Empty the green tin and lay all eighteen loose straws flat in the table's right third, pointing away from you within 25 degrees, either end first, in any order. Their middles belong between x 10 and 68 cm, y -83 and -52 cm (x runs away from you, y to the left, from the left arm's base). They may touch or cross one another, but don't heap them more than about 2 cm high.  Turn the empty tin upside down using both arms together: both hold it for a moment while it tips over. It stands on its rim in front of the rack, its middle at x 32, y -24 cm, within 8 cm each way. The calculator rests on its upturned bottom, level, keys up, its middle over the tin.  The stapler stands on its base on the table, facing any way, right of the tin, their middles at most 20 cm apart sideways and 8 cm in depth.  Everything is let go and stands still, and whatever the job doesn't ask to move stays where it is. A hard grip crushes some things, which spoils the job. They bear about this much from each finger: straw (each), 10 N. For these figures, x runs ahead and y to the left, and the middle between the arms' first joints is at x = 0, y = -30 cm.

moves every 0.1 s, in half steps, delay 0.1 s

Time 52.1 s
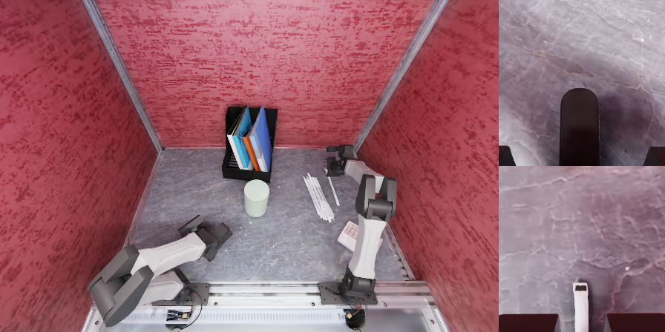C551 R606719407501581559600498502005 L447719315452572550575503566031

R504492497 L498500500500500500470
R504490497502500502519
R502490498502500500519
R498490502502500500513
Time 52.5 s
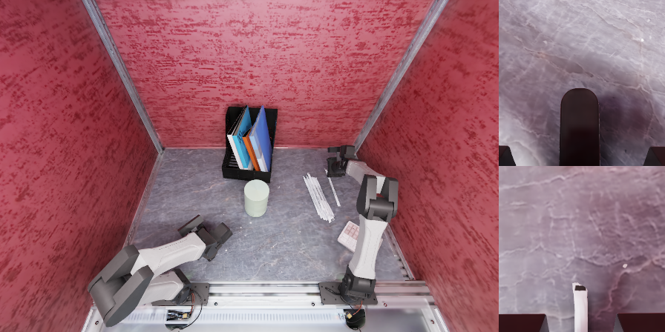C551 R607718406499581559600499502026 L447719315452572550575503566031

R498490502
R499476510502500500500
R500460516504500499500
R499442510502500500500
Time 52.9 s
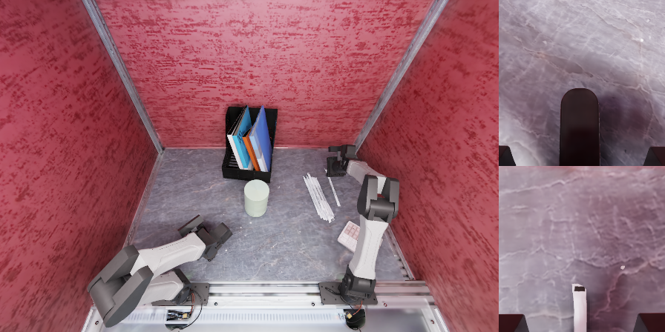C551 R607717407499580560600499503025 L447719315452572551575503566031

R498428500500500500500
R496422453496500514507
R497422413492502527507
R497432367490504543507
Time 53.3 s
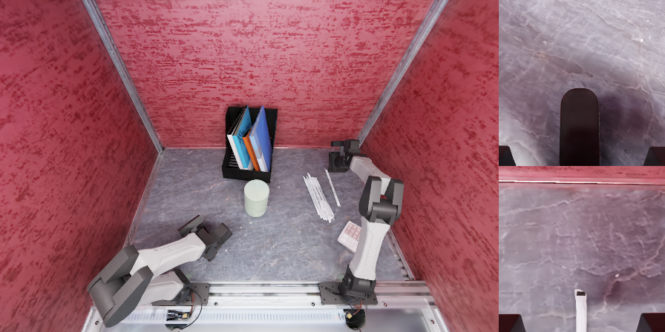C551 R607704404496578562600502504033 L447719315452572551575503566031

R498446342489506553500
R487462331488508561505
R475464333490510563505
R470460339492514563506
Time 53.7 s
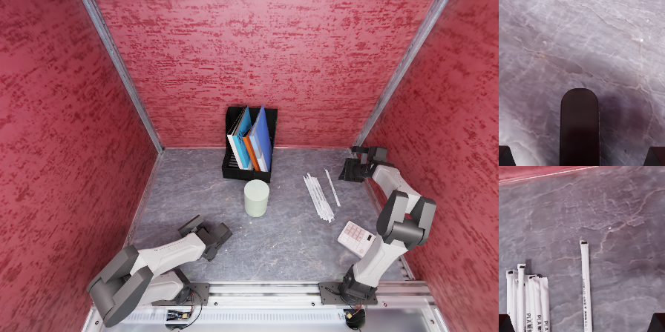C551 R610694381483577562597523498036 L447719315452572551575503566031

R470454341494518562500
R470452343494526564506
R468456339490532565500
R468476339486540563506
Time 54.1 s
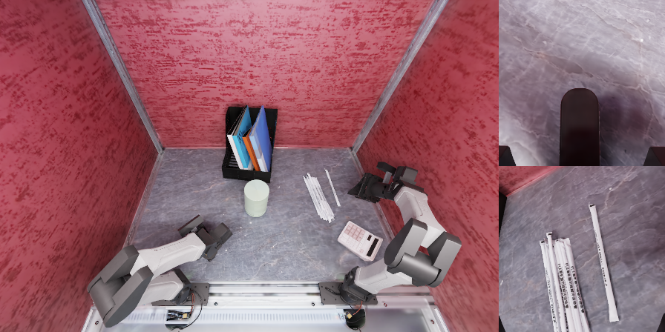C551 R610686355472569566587548487042 L447719315452572551575503566031

R468492337480548562500
R474520343477554556507
R479536352474558549505
R480550370475558541506
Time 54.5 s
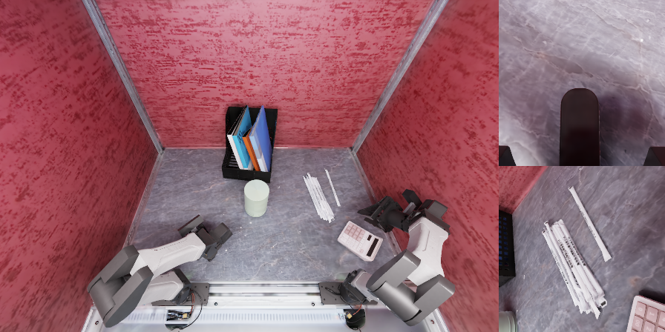C551 R610685327478566572563566459050 L447719315452572551575503566031

R480556387475554535500
R480548417478538527500
R482540439481526520500
R487528460484514514500
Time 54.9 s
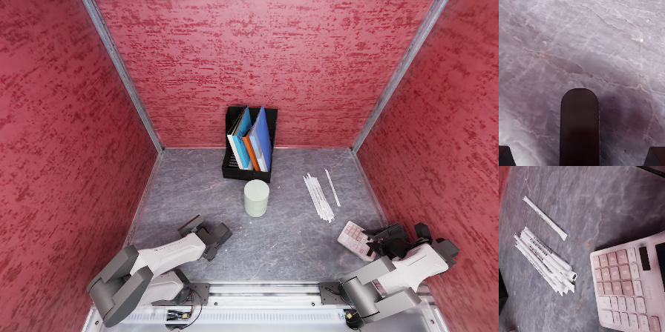C551 R609691313489569572542569440052 L447719315452572551575503566031

R488522470487508510500
R492516481487504508500
R492512487489502509500
R491510489491500509500
